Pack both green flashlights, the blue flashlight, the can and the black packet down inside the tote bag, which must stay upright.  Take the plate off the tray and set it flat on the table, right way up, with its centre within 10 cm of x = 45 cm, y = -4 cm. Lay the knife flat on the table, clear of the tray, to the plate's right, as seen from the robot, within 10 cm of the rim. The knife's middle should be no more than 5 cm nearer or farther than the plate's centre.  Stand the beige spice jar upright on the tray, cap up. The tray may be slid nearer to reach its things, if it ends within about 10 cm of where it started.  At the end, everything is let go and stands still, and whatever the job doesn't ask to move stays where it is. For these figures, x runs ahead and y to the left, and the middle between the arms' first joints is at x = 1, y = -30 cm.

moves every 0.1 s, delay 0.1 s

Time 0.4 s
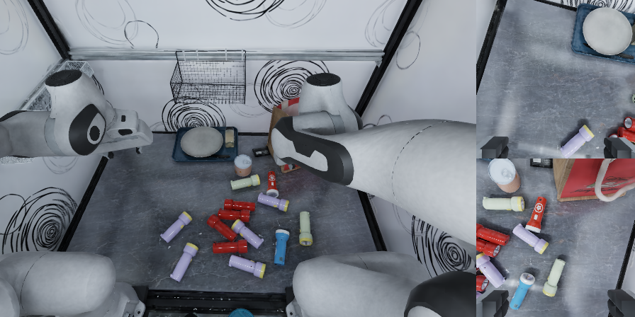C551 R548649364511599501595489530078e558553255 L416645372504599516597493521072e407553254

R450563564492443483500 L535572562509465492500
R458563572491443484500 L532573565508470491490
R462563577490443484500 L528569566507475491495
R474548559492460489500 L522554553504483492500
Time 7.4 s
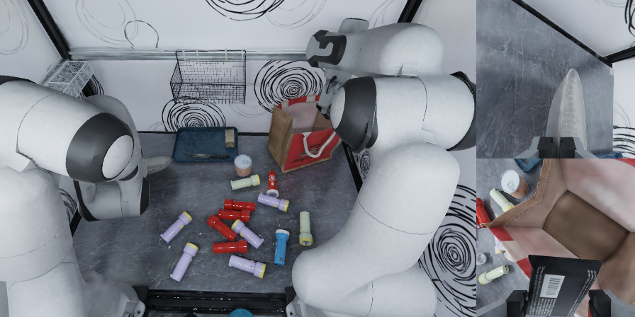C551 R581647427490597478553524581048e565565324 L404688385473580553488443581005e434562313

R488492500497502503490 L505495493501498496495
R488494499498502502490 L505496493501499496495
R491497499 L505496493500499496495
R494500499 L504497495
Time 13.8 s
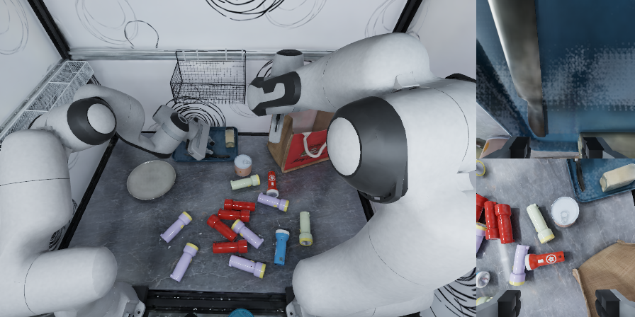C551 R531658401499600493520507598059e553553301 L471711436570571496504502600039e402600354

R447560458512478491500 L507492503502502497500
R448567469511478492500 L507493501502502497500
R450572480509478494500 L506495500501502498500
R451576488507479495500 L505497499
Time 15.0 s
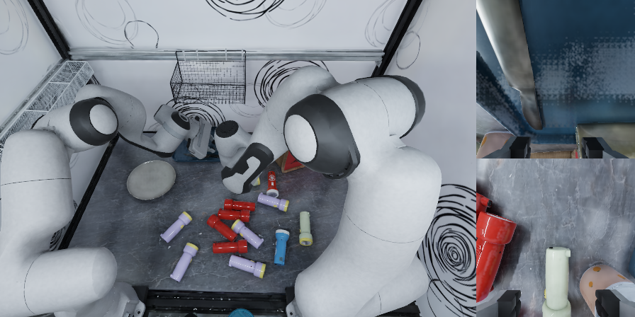C551 R498695387509599513475489596059e542562318 L473710437572569495506500600039e403601355

hold
hold
hold
hold
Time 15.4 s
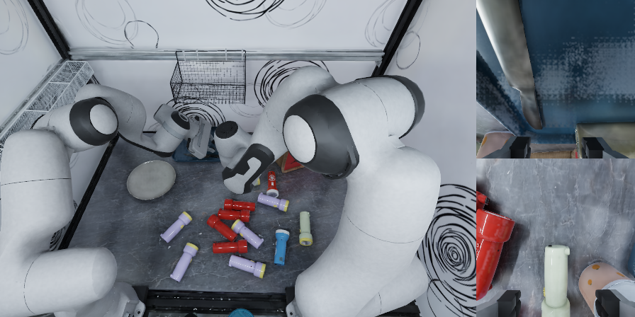C551 R499696387510598514475489596059e542562318 L473710437572569495506500600039e403601355

hold
hold
hold
R501512501 L505505499500501500500
R500525502501499499500 L509509499500502500500
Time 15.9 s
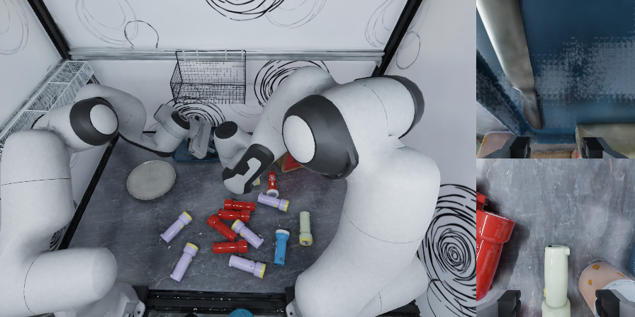C551 R499696387510598515475488596059e542562318 L473710437572569495506500600039e403601355

R501540503 L510514499
R501551505 L508519500
R500550508 L505517503
R499546511 L503514505
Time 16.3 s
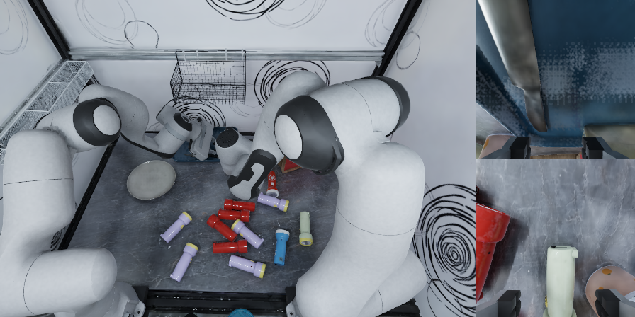C551 R500704387511598516474487596059e539566323 L475712435571570493508501600039e405601355

R498536511 L502510508
R497528511 L502508509
R496518509 L502507509
R496510507 L502507509
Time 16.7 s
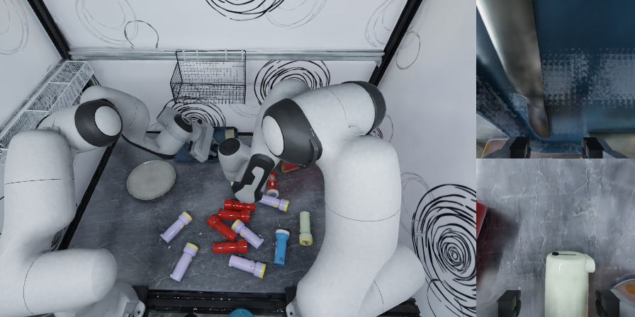C551 R501714388511598515475488596059e536572330 L475713435571570493508502600039e405602355

R496505506500500500479 L503509507
R497503505500500500479 L503510505
R498503504500500500479 L502510503
R498503503500500500489 L502508502
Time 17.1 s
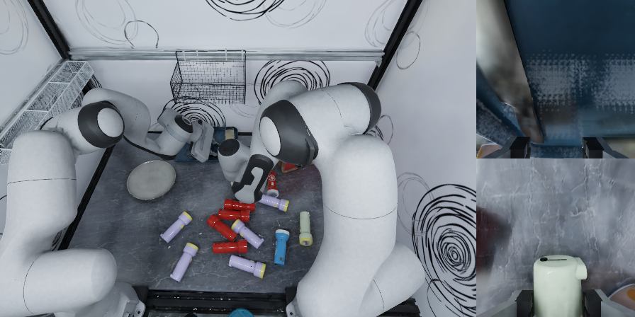C551 R500715389511598515475488596036e535574331 L475715436572569493508501600039e405604356

R497486501500501500465 L501505502
R496468498500501500466 L501502502
R502442498498512501466 L500501502
R512418499496522502490 L500501502
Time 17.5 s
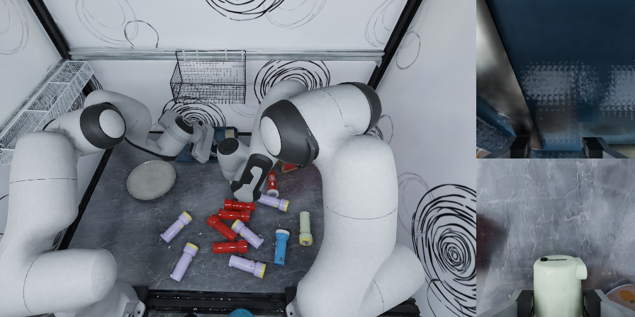C551 R499713390510598516477487596035e536572329 L476716437572569493508501600039e405606356

R528407503494536503490
R542406505493545503490
R550413505492551504490 L501503503
R551421505492554505490 L501505505
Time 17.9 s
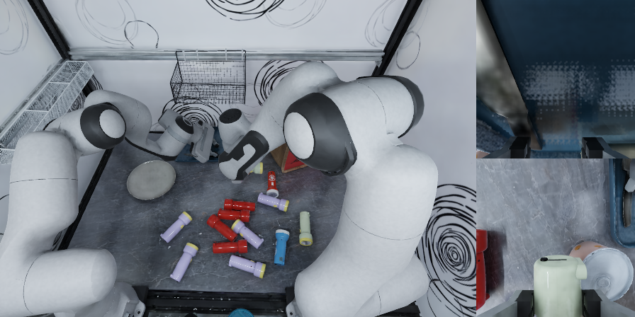C551 R504690396511599507515491599035e544562318 L476716437572569494508500600039e405606356

R549429506491556505490 L501506508
R547434509491558506490 L501507510
R550440513491558506490 L500507508
R553445515492559507490 L499507505
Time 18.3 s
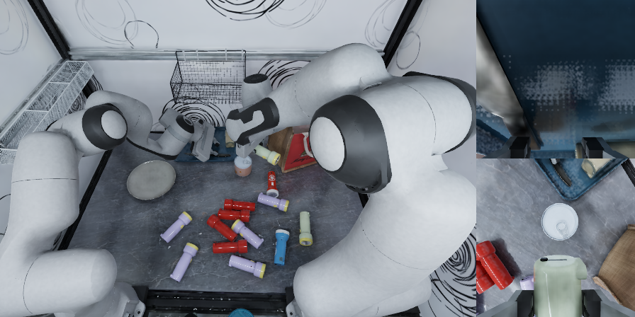C551 R519669400506600496567499574035e550555307 L476716439572569495508499600039e406607357

R558452516492559507490 L499501501
R561457516491559507490 L498494499
R565465516491557507490 L498489494
R567472517492555507490 L498483490
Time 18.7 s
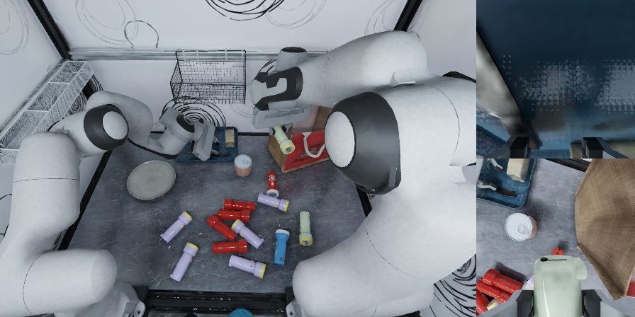C551 R539655407495599490597507522035e555554304 L477716440572569496508498600039e406608357

R555481513494544507490 L497483485
R542489510495534506490 L497484478
R519495505495520505490 L497486479
R503498501496510504490 L496488482
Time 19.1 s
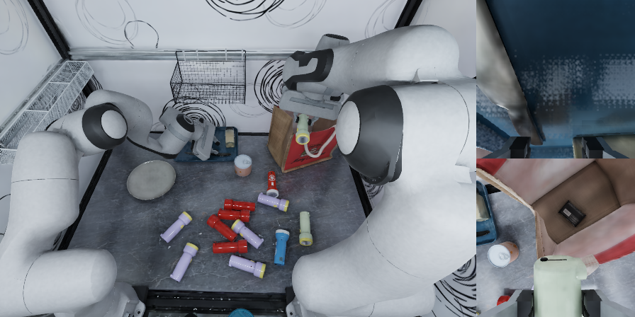C551 R558649411486599491597511477035e559554304 L477715439572570495509498600039e406606357

R493499499497504503490 L495488486
R491498498497501503490 L495489489
R491497497498500503490 L496489491
R492497497498500503490 L497490492
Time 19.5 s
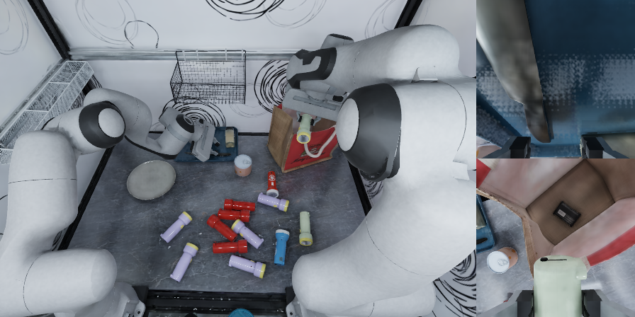C551 R560650412485598490595511471035e559554306 L476714437571570494509499600039e405604356

R494497498499500503490 L498494493
R497498498 L500497495
R499499499 L501500497
L501502499
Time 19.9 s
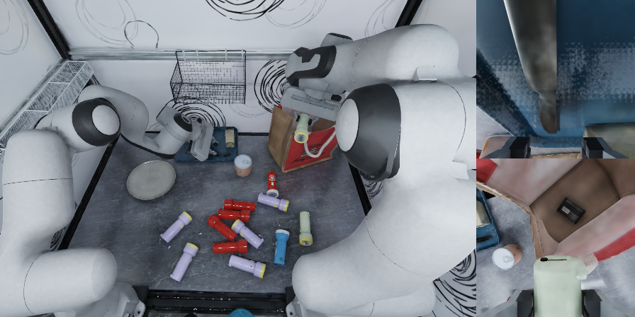C551 R558649412483598489595513471035e559555306 L475711435572570494508500600039e404601355

L501502501
L501502502
L501501503
L501501503
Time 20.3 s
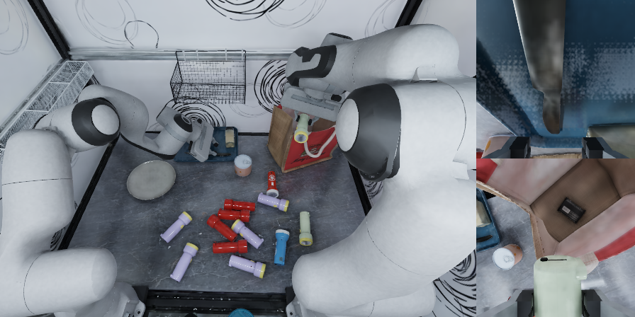C551 R558649412482598489595514470035e559555306 L475712434572570494508500600039e404601355

L501501503
L501501503
L501501503
L501501503
L501501503
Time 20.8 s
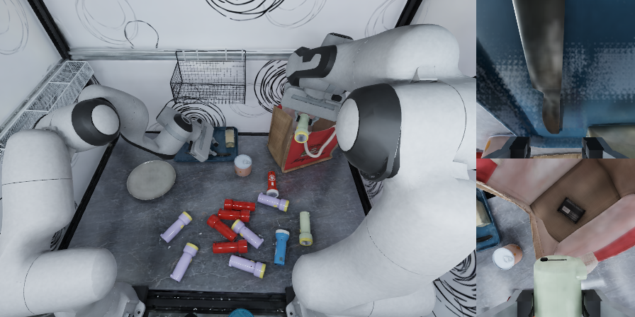C551 R558649412482598489595514471035e559555306 L475711435572570494508500600039e404601355

L501502502
L501502501
L501502501
L501502500
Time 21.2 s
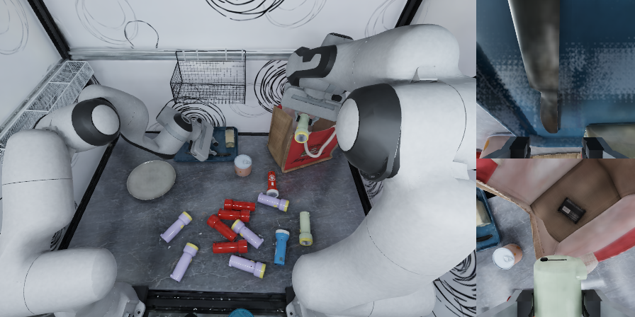C551 R558649412482598489595514471035e559555306 L475711435572570494508500600039e404601355

L501502500
hold
hold
hold
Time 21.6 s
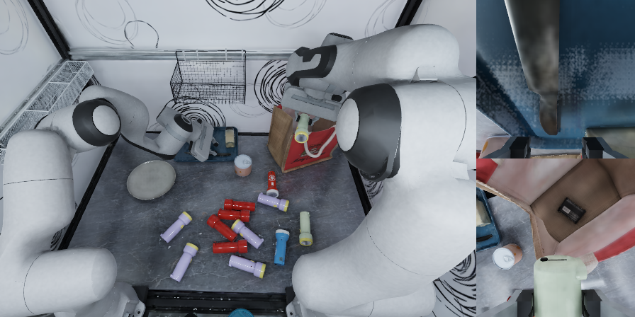C551 R558649412482598489595514471035e559555306 L476712435572569494508500600039e404602355

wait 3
R504500517500500503490 L492499498
R508501534500501506490 L485498496
R514505561500501509490 L488503496
R519511582500501512490 L492508495
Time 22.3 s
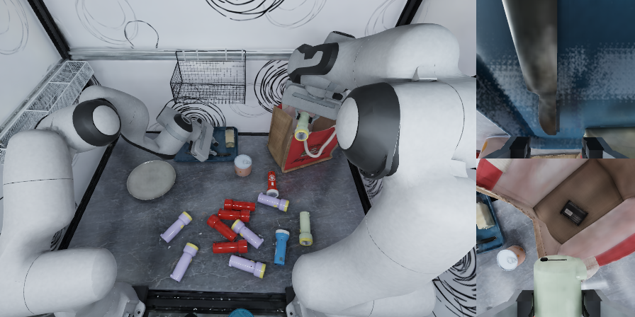C551 R558648415479597490594517471035e560556309 L475712436572569495507500600039e404602355

R518538577499500510490 L495512494
R514564564498499508490 L497515493
R507586542497499504490 L497512495
R501595526498499502490 L497508497
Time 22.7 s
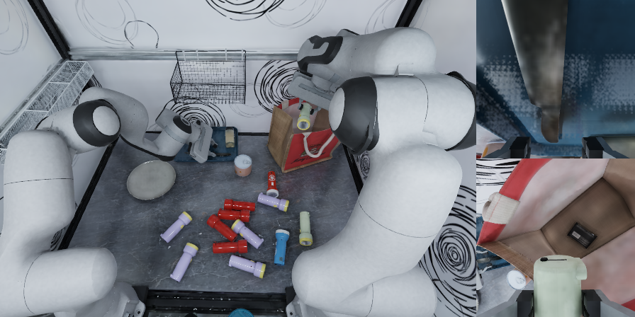C551 R564656432469595491591527470035e564565324 L474715435572569494507501600039e404603355

R498595518 L496504500
R497591512 L496501501
R498578510 L496501501
R499567509 L496501500
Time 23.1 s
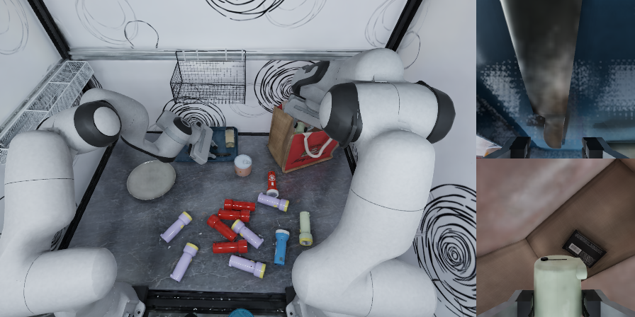C551 R564683435468594489591528470035e566576337 L474716434572569494508501600039e403604356

R499550509 L497503500
R500538509 L498505499
R500530509 L499506499
R500526509 L501507499
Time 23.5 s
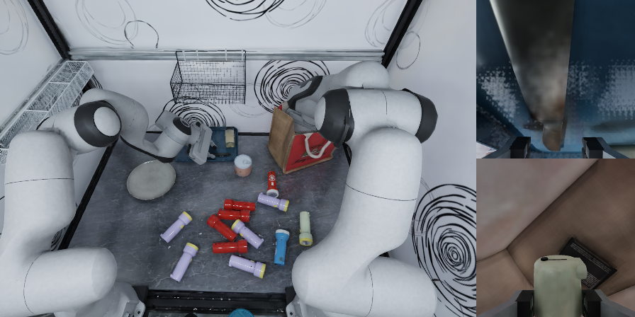C551 R564698435468594489591528470035e566583342 L473716434572570494508500600039e403604356

R499520508 L501506499
R499514508 L501504500
R499510508501500500518 L501502501
R499507508501500500518 L501502501
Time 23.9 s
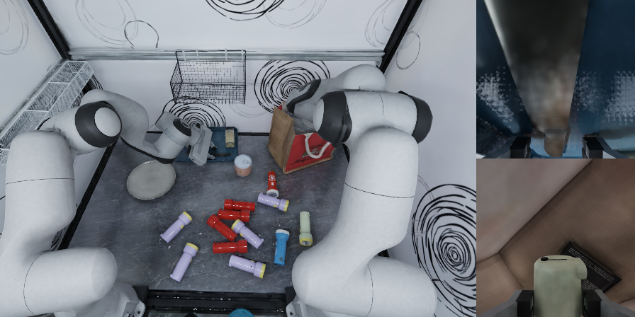C551 R564702435468594489591528470035e566585344 L473718434572570494508500600039e403604356

R499507507501500499517 L501502501
R499507506 L501502501
R499490505 L501501501500499500486
R500471504 L501501501500499500486
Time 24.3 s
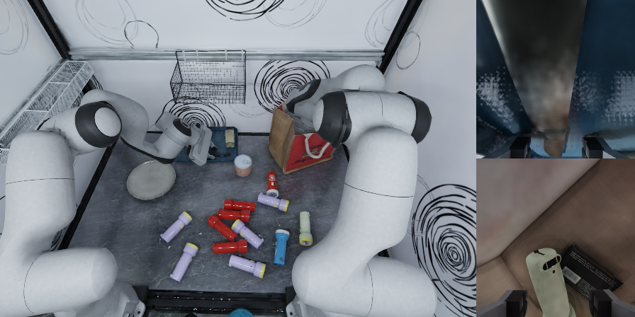C551 R564702436468594490591528470049e566585344 L473718434572570494508500600034e403605356

R500442502 L502501500500499500486
R500418498 L502502499500500500495
R500401494 L501501498500500500479
R502394491 L501501498500500500481
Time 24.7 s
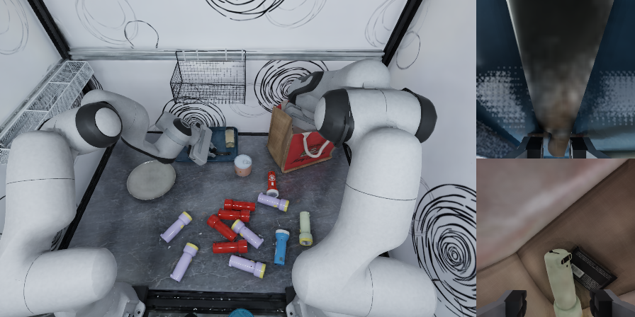C551 R563689440467594491591530471049e566581341 L473718435572569495507500600019e403605356

R503395483496500497500 L491488499500500500481
R503401477495500496500 L481474499500500501481
R502425452489497492508 L465461488500509501490
R500447429484495489508 L452448476500518500490
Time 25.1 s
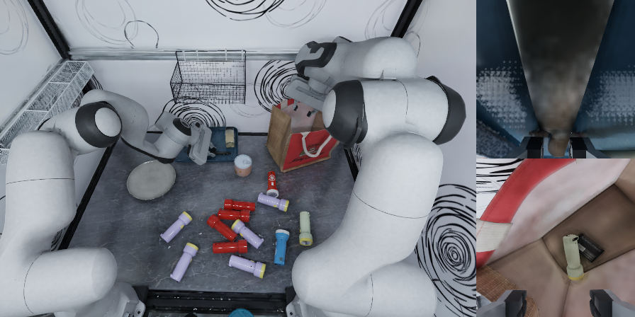C551 R563658438467594490592530473051e565570331 L472717435572569495508499600019e403604355

R499478410482494487506 L449454454499532501490
R497499398482493487500 L450466436499542502490
R497519393484494487500 L456479423499548503490
R498530391486495488500 L463488417499551503490
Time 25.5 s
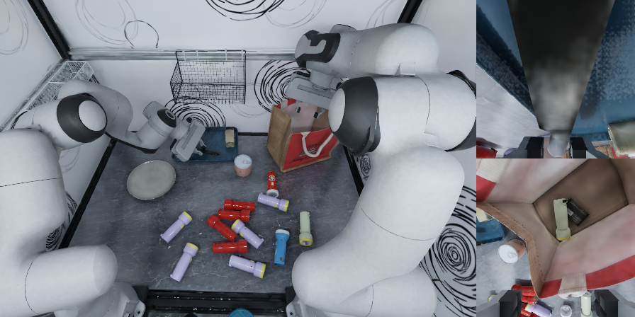C551 R562650419476593473596518477057e563562320 L460707427568569475536498593019e398596352

R500540394489496489500 L468491413499552502490
R502547399492497490500 L469491412499552502490
R504554405496498492500 L469490413499551503490
R504558409498498493500 L469488414500550504490
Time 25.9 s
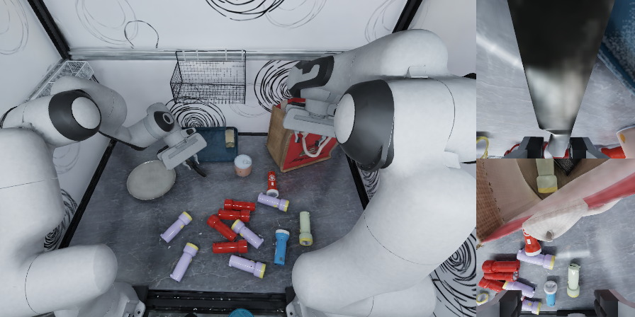C551 R560663393485590460598509482057e560556310 L452708404548568445578497563019e398591349

R505560413499498493500 L473487428500541504490
R504561415500498494500 L476485441500532504490
R504559419500497495500 L479485461500520504490
R504558422500497495500 L481486476500512504490
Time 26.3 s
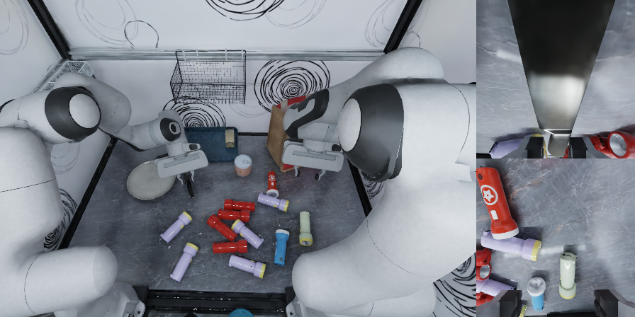C551 R560682370489589457598504483057e560554305 L448708386523569431596497529019e401586347

R504545435500497496500 L482487486500506504490
R503535448501497496500 L483488490500504504490
R503520468501497497500 L484489491500504504490
R502509482501498498500 L486489491500504504490
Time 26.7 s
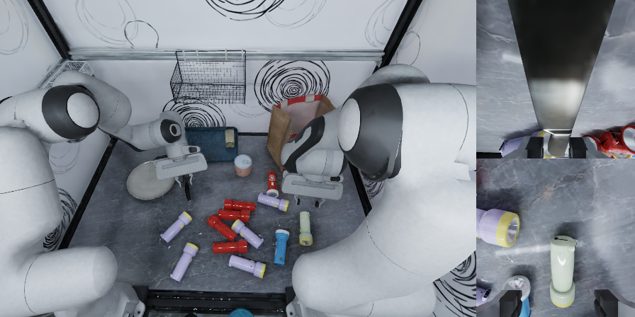C551 R561697353492589456599501484057e560554305 L447708383520569430597497524019e402583345

R502503490 L489490492500503503490
R502500494 L492492495
R502500494 L496495497
R502500493 L498499499
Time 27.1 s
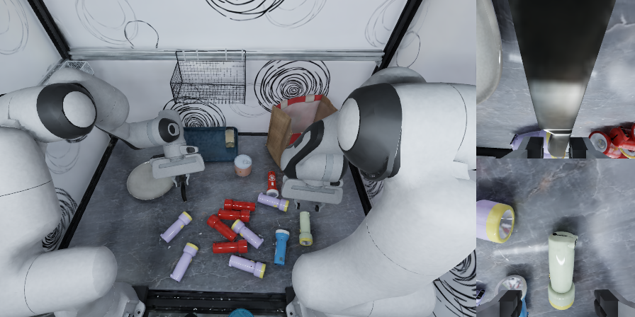C551 R560698351492589456599501485057e560555306 L444705381515570430598500521019e402581343

R502500493
R502499494 L501503500
R501498496 L501503501
R501497499 L501503502
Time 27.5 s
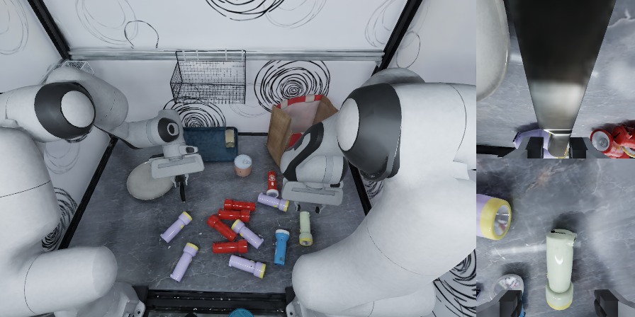C551 R561699350493589456599500486057e559554306 L443704380515570430598500521019e402580342

R500497500 L501503502
R500498501 L501503502
L501502502
L502502502
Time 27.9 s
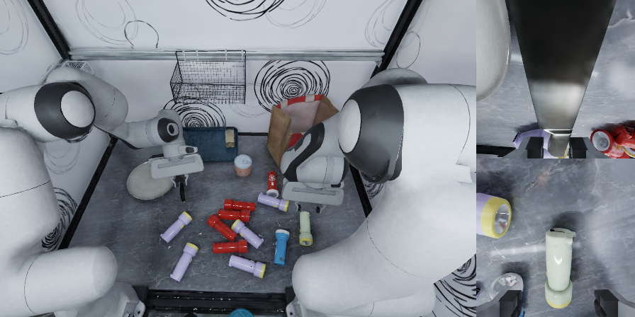C551 R561698350494590457599500486057e559554304 L443704380515570430598500521019e402580342

L502502502
L502502502
L502501503
L502500503
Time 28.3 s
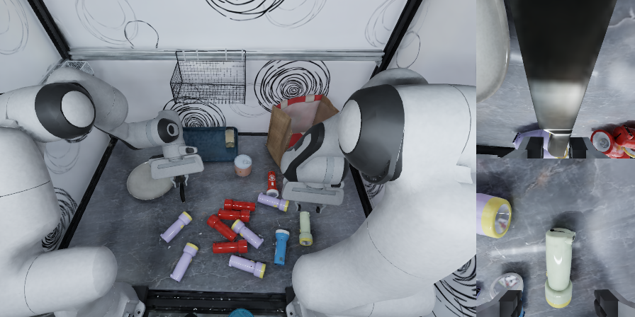C551 R561698350494590457599500486057e559554304 L443705380515570430598500521019e402580343

L502500502
hold
hold
hold
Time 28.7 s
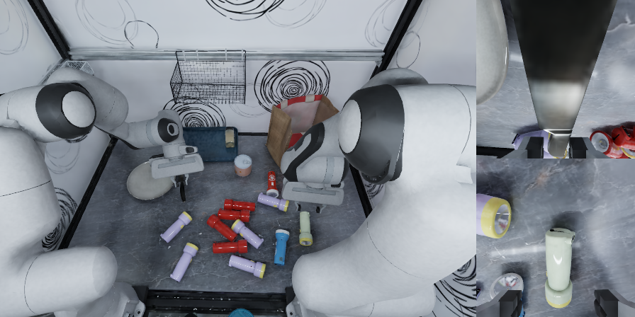C551 R561698350494590457599500486057e559554304 L444705381515570430598500521019e402581343

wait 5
R500512494 L500510500
R500524489500498500500 L500520499
R500536483 L500529500
R499544480 L499535500
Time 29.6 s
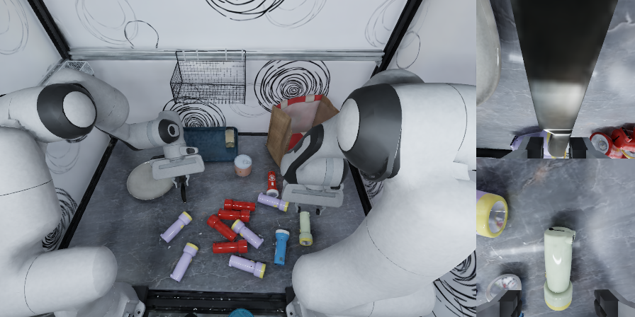C551 R561701348494590456599500486057e559555307 L444707381516570430598499521019e401582344

R499543481 L498532501
R498538484 L497528503
R498530489 L497518504
R498523493 L498510504
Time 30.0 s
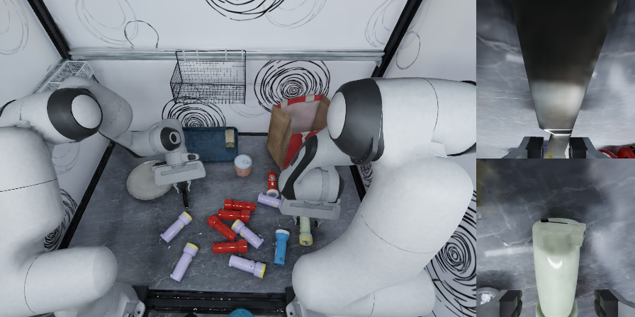C551 R561712342495590456599499487057e560559316 L444715380517569429597498522019e401587347

R498515497 L498504504501501502514
R499508499 L497502504501501502511
R499503501501499501480 L497501503501501502511
R499501503501499501480 L497502502
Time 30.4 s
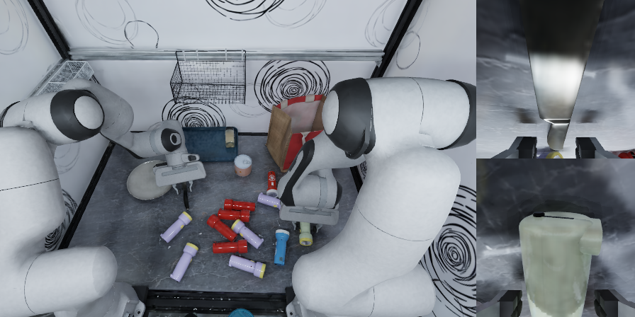C551 R561717340495589455599499487052e560562321 L444717380518569430597498523030e401588348

R499500503501499501478 L497484501503501501500
R499501503501499501489 L498466501505500500500
R500484511501499501466 L497463502518499497500
R501468519501499501466 L497465501530497494500
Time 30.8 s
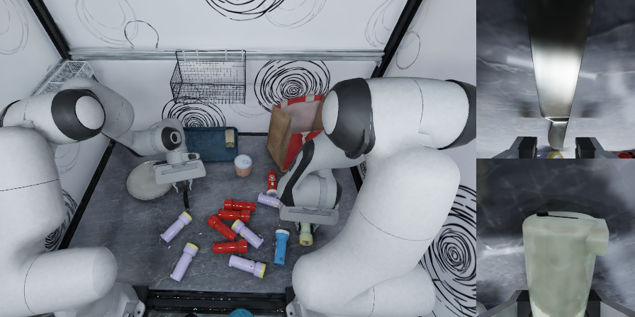C551 R561717340495589455599499487035e560562320 L444715383516571432598498522029e402586347

R502444533501500501466 L499473498539496492500
R504423543 L497480494542496492500
R506411552502500500490 L498485496543496494500
R508407555 L501489500544497495500
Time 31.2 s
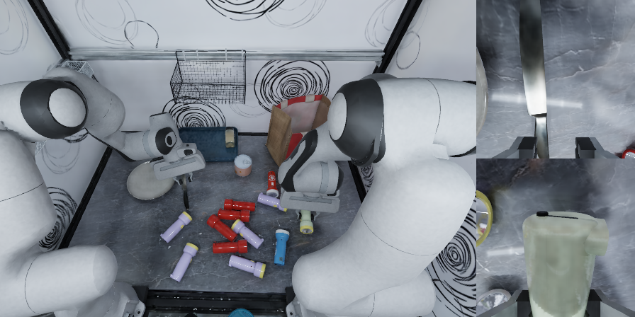C551 R561705349495590456599500487035e560558312 L446709389525590464596481520029e402574338

R509410555503501499490 L510489512544497498506
R510415555503502498490 L519489523544498500506
R511421558503504497490 L532488539540498504510
R511426561503505495490 L544489552536498507507
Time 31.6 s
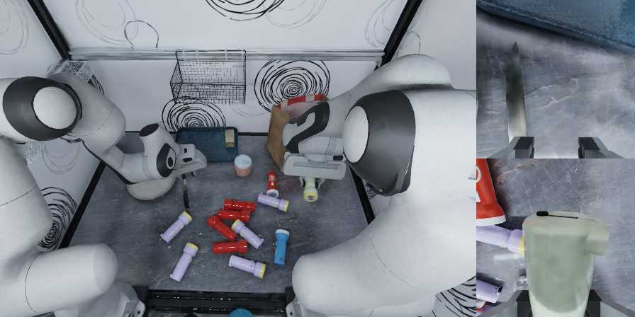C551 R562680367495592461599500488035e559552299 L450707396528595510595471510035e405570333

R512431567505507493490 L553492561529498511522
R513435571507508492490 L556494566522497512518
R510456550504507494490 L544496554515496510509e583524494
R511464553505508492490 L543496558514496510500e585531488
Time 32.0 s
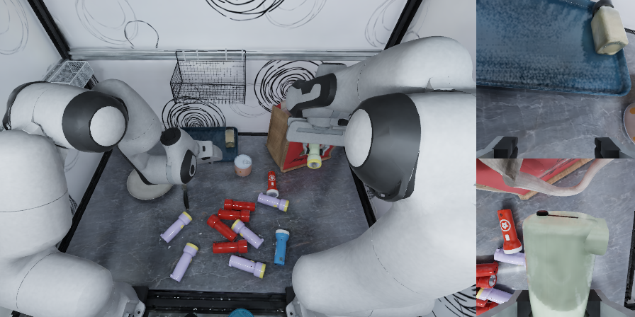C551 R565659387498595470598496482035e559552297 L465703410520591537598478501059e426574333

R509481535502507494490 L527500544509496508500
R510477547505508491490 L530502551509496510500
R508480544505508491490 L534503558509496512500
R508480545506509491490 L541502567511496514500
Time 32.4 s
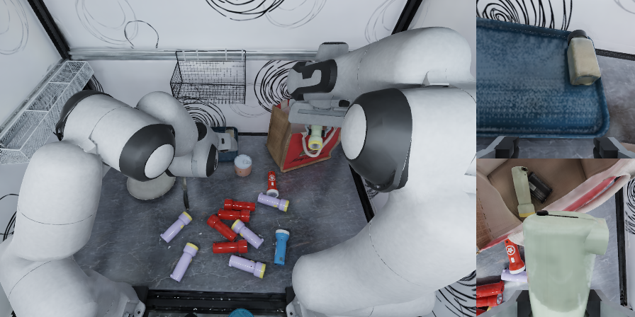C551 R567651400503597477597492476035e559553301 L477700424511587548599487501057e448581328

R505486531504507494490 L541503560511496512500e562564487
R504493518501505496490 L535507550510496510500e547560493
R504497508500503498490 L517513534506496506500
R504498504499502498490 L499514522502496504500
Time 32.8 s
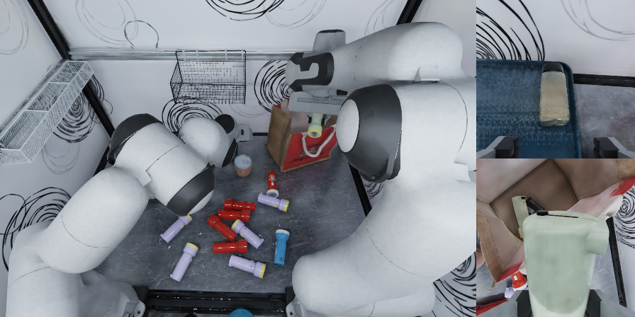C551 R568647408506598482595488471035e559554305 L491697438502582557600498500057e465594322

R503498502 L490512514500495502500
R503497502 L487509509499495501500
R503497501 L488507505499496500500
R502498500 L490507503498496500500
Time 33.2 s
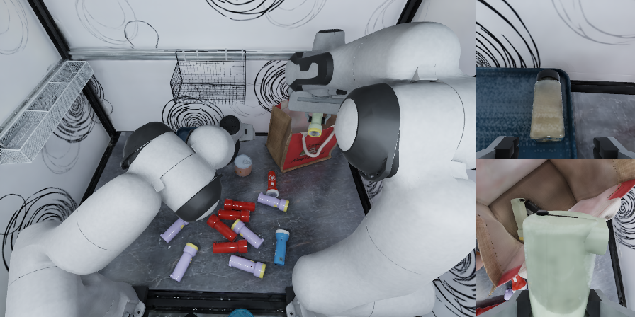C551 R569647409507598482595487470035e559555306 L492699442499581559600500501057e467600322

R501499499 L491506502498497500500
L494505502
L497502501
hold
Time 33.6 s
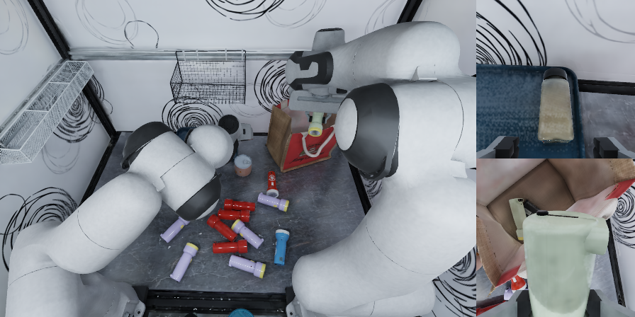C551 R569647409508598481594487469035e559555306 L490700442498582558600500504057e467600323

hold
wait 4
R504500517 L501508505501500500500
R508501535500499499490 L501515512
R513505561499499498490 L500523518502499500500
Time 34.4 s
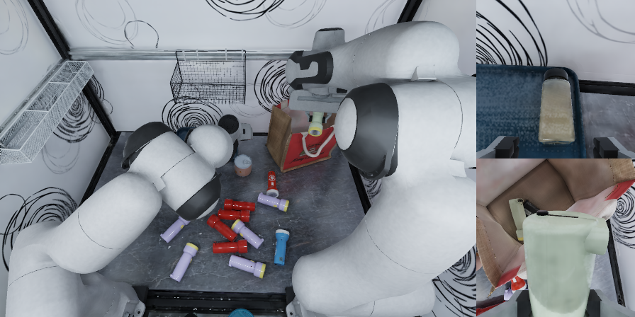C551 R569646411508598481594486469035e559556308 L490700443497582558600501504057e467602324

R517511580499498497490 L500529523
R515537573498498498490 L500529524
R512561559498498498490 L501527523
R507581536498498499490 L502522520
